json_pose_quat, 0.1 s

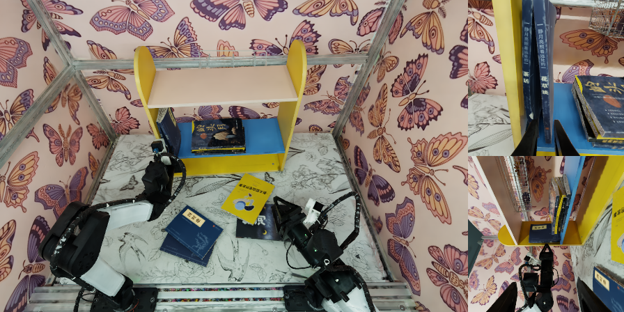R 213 -177 229, 87 50 0, 0 0 -100, 60. L 450 189 223, 100 5 -2, 5 -100 7, 19. Camera -130 -55 882, 64 0 -77, -1 -100 -1
{"right": {"position": [0.213, -0.177, 0.229], "rotation": [0.612, -0.613, 0.352, -0.354], "gripper": 0.060}, "left": {"position": [0.450, 0.189, 0.223], "rotation": [0.007, 0.714, 0.044, 0.699], "gripper": 0.019}}

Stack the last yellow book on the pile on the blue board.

{"right": {"position": [0.213, -0.177, 0.228], "rotation": [0.612, -0.613, 0.353, -0.354]}, "left": {"position": [0.444, 0.187, 0.236], "rotation": [0.010, 0.704, 0.053, 0.708], "gripper": 0.018}}
